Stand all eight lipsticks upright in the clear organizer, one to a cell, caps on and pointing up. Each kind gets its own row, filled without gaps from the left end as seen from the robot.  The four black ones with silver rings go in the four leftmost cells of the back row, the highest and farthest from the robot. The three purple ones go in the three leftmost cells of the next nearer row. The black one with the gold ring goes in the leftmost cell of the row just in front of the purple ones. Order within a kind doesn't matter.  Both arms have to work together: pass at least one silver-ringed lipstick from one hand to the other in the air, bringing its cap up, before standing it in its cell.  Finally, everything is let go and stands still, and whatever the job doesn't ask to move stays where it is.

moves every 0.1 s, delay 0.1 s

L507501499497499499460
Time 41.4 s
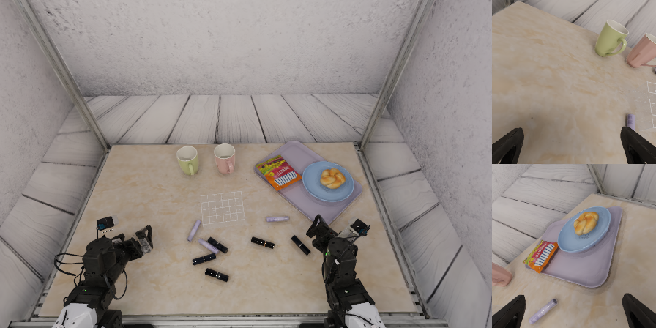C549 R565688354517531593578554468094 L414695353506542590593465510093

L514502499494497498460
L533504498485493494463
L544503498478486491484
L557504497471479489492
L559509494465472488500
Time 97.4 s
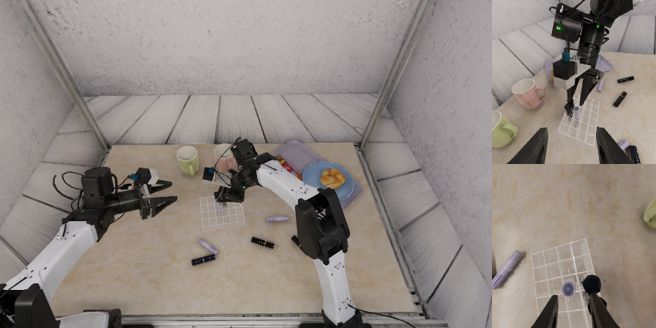C549 R477691376441580504502496600031 L449659365587526543542509410046

R491503433506487483500 L502493498
R493511435507487483500 L502492499
R494515438507488483500 L502491499
R495517446508489485500 L502493499
R496517454508491487500 L501497499
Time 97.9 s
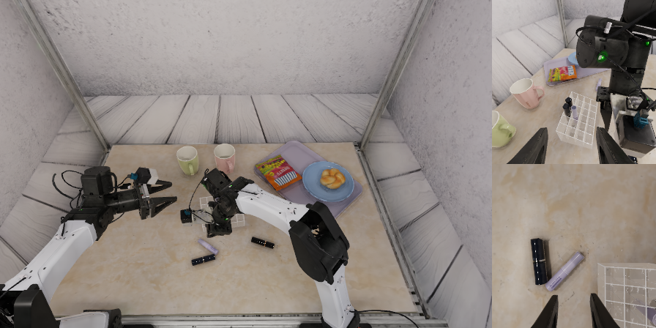C549 R470700348460592496481496598031 L449657365587525542541510409046

R499512470507494491500
R499506484506497495500
R499500498505499498500
R500500502504500499500
R501499503
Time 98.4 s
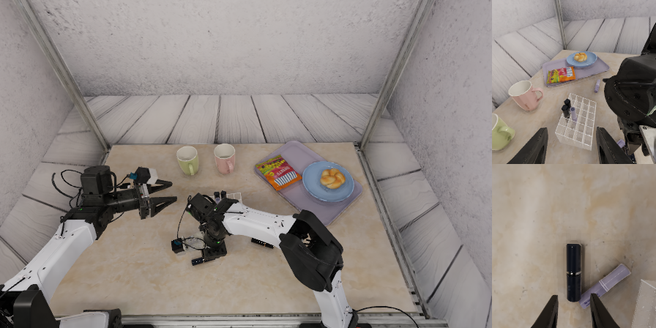C549 R469706339469595496474496596031 L450657365588525541540509409046

R501499502
hold
hold
hold
R501498499
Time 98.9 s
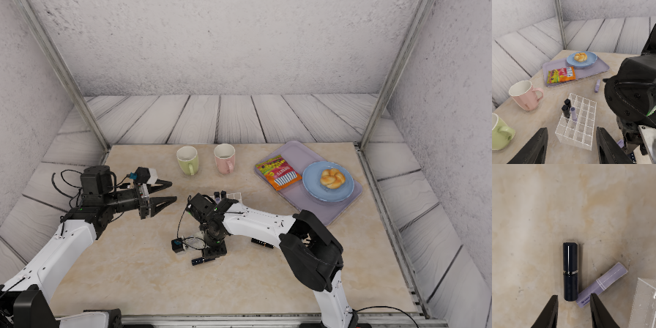C549 R470707340470595497474494596031 L449657365588525541540509409046

R500497499
R499497499
R499496499
R499496500
R499496500
R499497500
R499497500
R499497500
R499497500
R499497500
R499497500
R499497500
R500498501
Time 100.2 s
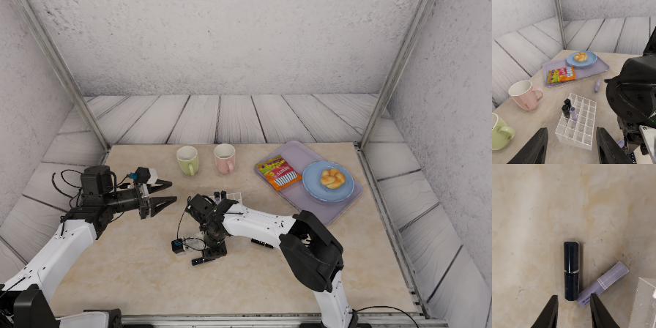C549 R470706340470595498474494596031 L449657365588525541540509409046

hold
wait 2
R495499499499500500507
R491499498499499500507
R491499498
R494502498
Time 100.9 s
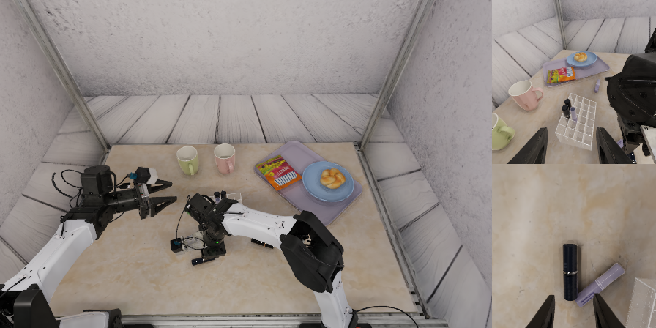C549 R468704340468595499473492596038 L449657365588525541540509409046

R499507498498500498500
R501508498498500497500
R501508498498500497500
R500508499498500497500
R500508499
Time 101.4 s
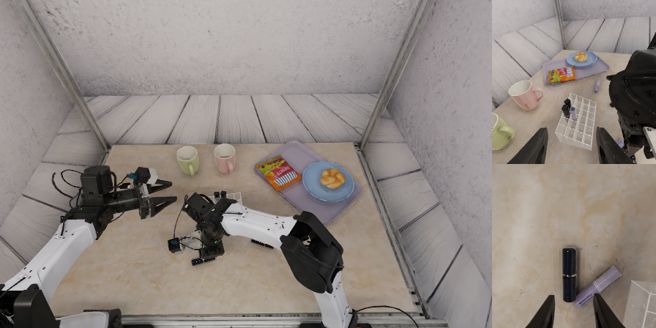C549 R467704340469595499473492596038 L449657365588525541540509409046

R500508499
R501507499
R501504499
hold
hold
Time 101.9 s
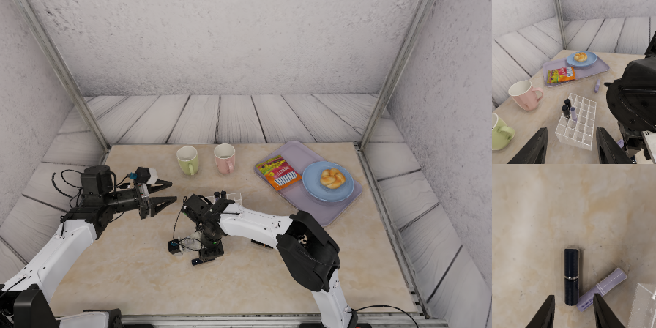C549 R468706339471596497473495596038 L449657365588525541540509409046

hold
R499503501500500500494
R500507500499500499494
R500514500498500498500
R500521500497500497500
R499523501497500496500
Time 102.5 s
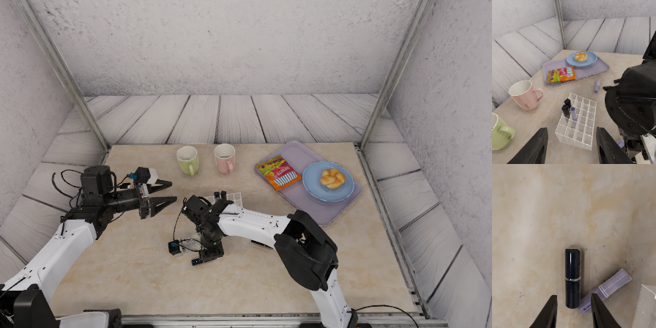C549 R468709339473596495473497596033 L449657365588525541540509409046

R498523501497500496500
R498517502
R499512501499500499500
R499506501
R498505501
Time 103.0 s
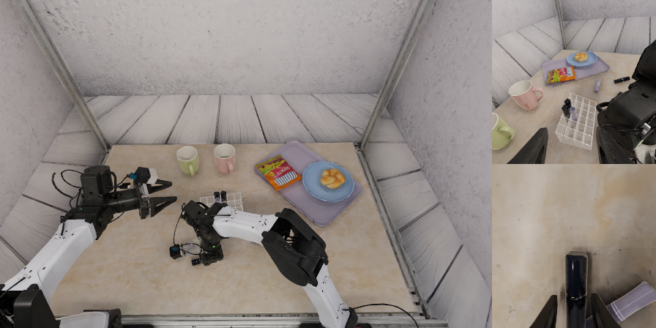C549 R468716339478597492473502596033 L449657365588525541540509409046

R498504501
R499504501
R499503501
R499503501
R499503501
R499503501
R500502500
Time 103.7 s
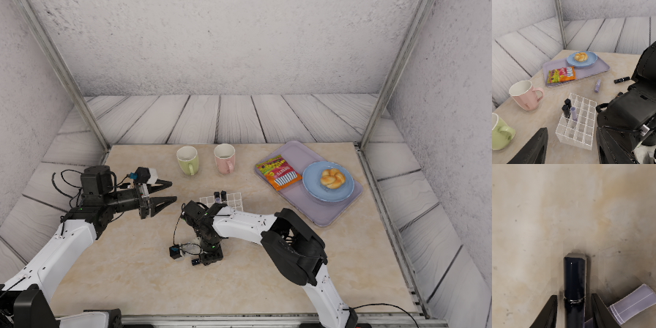C549 R468717339477597492473501596033 L449657365588525541540509409046

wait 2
R501501499
R502501499
R502502499
R502501499
R502501499
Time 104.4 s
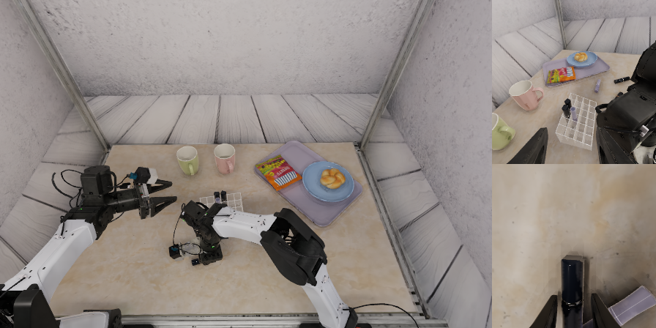C549 R468717339477597493473501596033 L449657365588525541540509409046

hold
hold
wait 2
R500499500499500499476 L501498498498499500500
R500499500499500499476 L502495496496499500500
R500497500500500500488 L503490490490497500500
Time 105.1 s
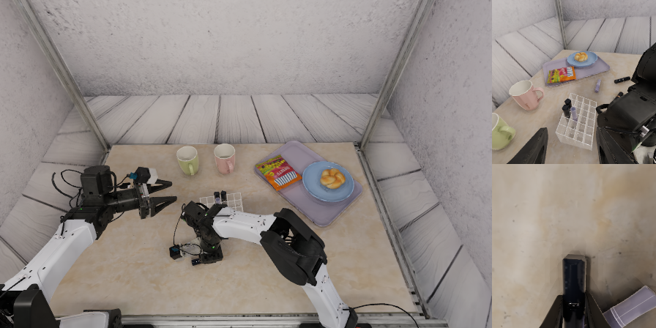C549 R468717339477597493473501596019 L449657365587525541540510409046

R499495500500500501491 L505485483484496500500
R499484500502500503491 L506485474478494500500
R499473500503500506491 L507487468473493500500
R506462497503503513490 L507496465469492500500
R511452494503506519490 L506505465466491501500
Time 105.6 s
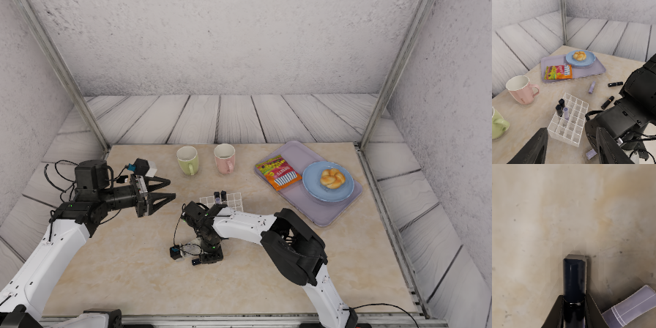C549 R469716338477597492473501596019 L451649360585533542546494411046

R512435493502511532490 L506514465465490501500
R508424499502516543490 L505519464465490501500
R494415507502520553490 L504522466468490501500
R478408514502521558490 L503522469471491501500
R459409523502519557490 L503520476477493501500
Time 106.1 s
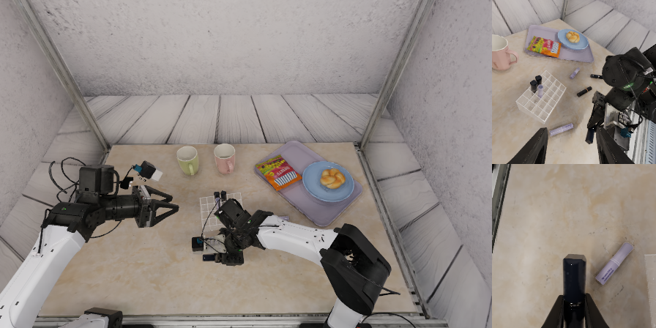C549 R478696334438579502495494600019 L454653350580548535554465424046

R451412528501517555490 L503520480482494501500
R455425528502513544490 L503519485487496501500
R465436524503510536490 L504518487491497501500
R476452516503506524490 L503514490494498500500
R486468510502504516490 L502510492496499500500
